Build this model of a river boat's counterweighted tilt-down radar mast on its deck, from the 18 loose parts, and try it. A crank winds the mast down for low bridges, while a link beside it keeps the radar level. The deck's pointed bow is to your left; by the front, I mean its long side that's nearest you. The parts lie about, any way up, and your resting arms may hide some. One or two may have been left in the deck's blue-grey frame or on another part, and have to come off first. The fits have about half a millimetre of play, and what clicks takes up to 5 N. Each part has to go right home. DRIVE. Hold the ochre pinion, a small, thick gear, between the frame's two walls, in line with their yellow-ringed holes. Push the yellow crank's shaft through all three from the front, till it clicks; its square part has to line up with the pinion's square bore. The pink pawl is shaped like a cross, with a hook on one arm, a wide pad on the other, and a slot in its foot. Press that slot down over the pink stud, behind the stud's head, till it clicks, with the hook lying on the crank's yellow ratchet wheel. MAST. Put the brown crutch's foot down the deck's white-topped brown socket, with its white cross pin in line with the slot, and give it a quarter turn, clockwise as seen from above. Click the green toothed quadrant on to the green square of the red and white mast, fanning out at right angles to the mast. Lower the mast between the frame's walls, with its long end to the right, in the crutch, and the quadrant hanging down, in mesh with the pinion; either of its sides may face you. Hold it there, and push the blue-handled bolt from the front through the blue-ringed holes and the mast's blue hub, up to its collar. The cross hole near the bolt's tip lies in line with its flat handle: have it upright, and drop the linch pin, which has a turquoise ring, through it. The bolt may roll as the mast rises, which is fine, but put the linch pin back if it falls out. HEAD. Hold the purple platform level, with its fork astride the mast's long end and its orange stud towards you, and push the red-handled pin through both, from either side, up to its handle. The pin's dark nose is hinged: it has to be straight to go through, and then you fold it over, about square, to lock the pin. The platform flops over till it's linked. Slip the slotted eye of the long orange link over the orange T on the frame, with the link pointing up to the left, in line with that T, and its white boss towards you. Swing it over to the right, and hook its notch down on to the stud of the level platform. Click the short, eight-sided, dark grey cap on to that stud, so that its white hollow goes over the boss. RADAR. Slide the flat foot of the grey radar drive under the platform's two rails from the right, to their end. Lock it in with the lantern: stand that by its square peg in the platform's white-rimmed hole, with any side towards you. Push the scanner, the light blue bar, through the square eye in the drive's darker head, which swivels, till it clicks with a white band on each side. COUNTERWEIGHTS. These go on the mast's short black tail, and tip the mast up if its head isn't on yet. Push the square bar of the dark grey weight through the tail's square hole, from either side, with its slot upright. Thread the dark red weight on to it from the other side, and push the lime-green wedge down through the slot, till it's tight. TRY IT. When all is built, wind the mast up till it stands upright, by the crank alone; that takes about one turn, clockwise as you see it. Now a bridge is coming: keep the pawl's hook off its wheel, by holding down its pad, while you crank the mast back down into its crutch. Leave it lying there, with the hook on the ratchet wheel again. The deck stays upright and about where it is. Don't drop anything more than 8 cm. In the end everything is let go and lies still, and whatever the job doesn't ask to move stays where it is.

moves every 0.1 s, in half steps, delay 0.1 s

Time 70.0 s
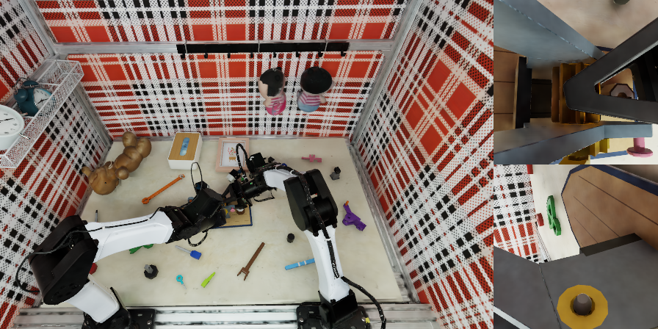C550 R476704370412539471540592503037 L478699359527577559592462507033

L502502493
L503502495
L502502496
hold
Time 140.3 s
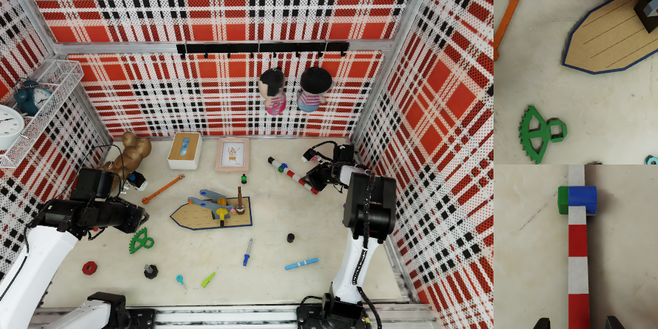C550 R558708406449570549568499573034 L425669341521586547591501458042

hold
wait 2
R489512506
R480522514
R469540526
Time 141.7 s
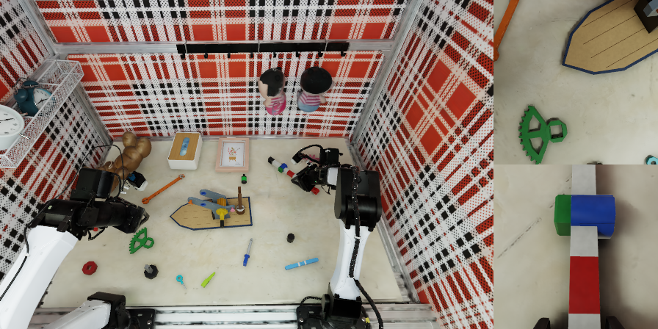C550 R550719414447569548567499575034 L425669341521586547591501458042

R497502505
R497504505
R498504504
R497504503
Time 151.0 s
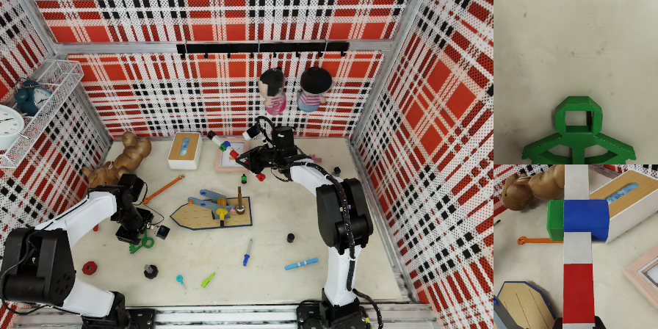C550 R492674400414539532545532583016 L414707343501600502473502404054

L505494503
hold
hold
hold
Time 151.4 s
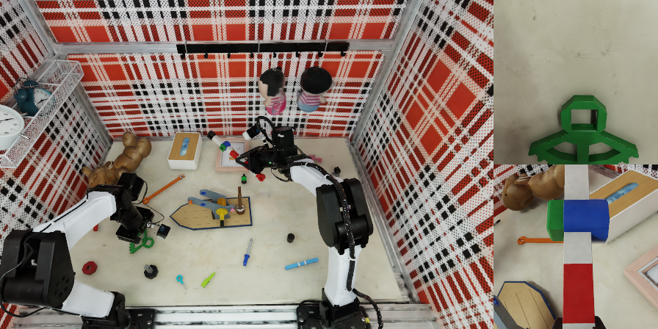C550 R492674400414539532545532583016 L415706343502600503473503404054

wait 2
L499514498
L497526497497500500500
L496546495
L495566491494500499500
L498572491493500501500
L497568497
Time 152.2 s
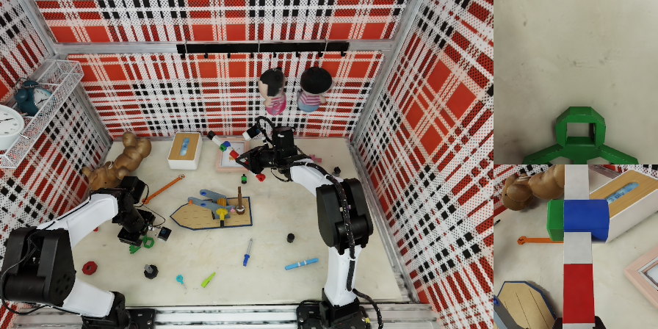C550 R492674400414539532545532583016 L415712341502600500473501404054

L498552504
L498542504
L498530501
L497524500
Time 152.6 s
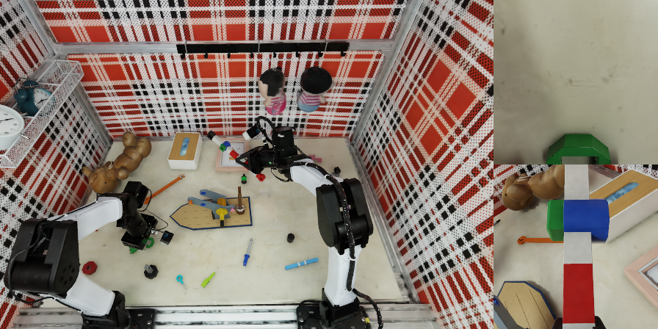C550 R492674400414539532545532583016 L415716342502600501473501404054

L496520495
L496520493
L497518490
L495518488
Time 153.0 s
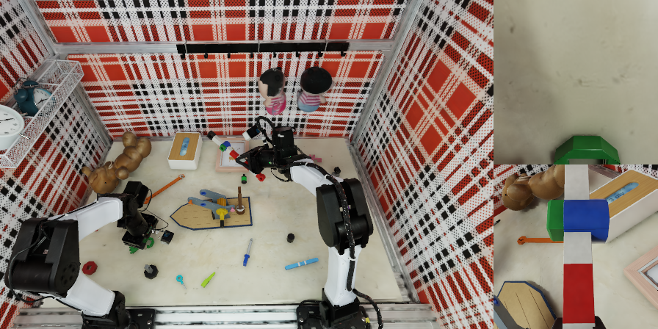C550 R492674400414539532545532583016 L415717343502600502473503404054

L497516490
L497510497
L498504501
hold
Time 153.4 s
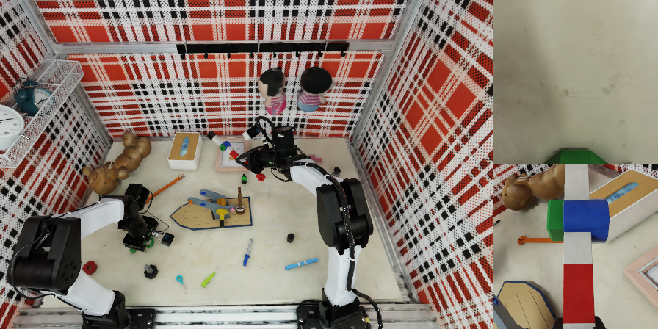C550 R492674400414539532545532583016 L415719342502600500473501404054

hold
hold
L499500498500500500460
L499500498500500500460
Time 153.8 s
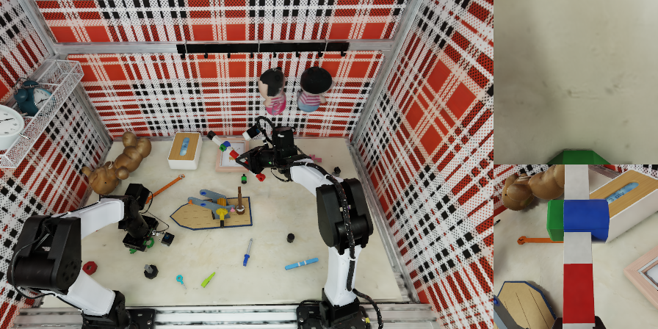C550 R492674400414539532545532583016 L415719342502600500473501404045

L499500498500500500465
L499498498500500500466
L499498498500500500466
L499500498500500500466
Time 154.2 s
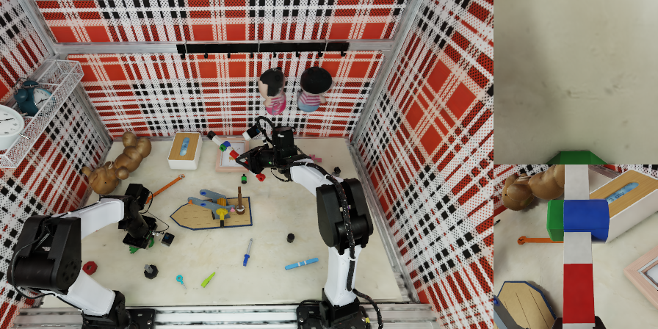C550 R492674400414539532545532583016 L415719342502600500473501404035

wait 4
L499488498
L499478498
L503448503504496499490
L508418509509494498490
L525380536526480494490
L542358556541468490490
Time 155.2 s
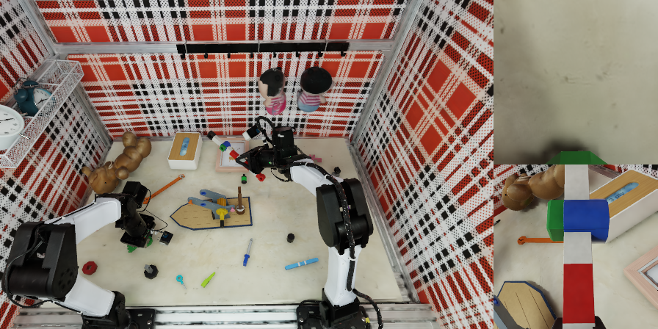C550 R492674400414539532545532583016 L415713342502600503474504403035

L562354571552456481490
L574358579557450471490
L583368590556446461490
L591368604558444451490
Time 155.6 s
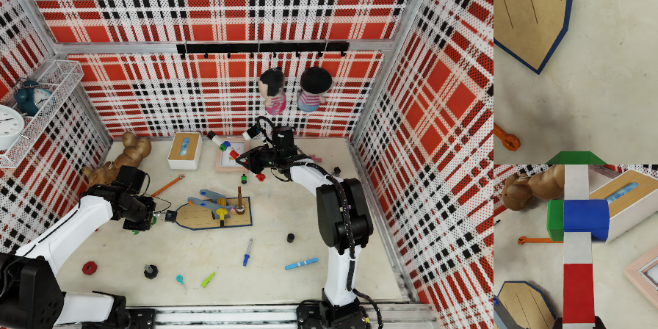C550 R492674400414539532545532583016 L425691352509595531495532405035

L604368622561446442490
L611362634563448432490
L617368637561452426490
L621374639558458423490
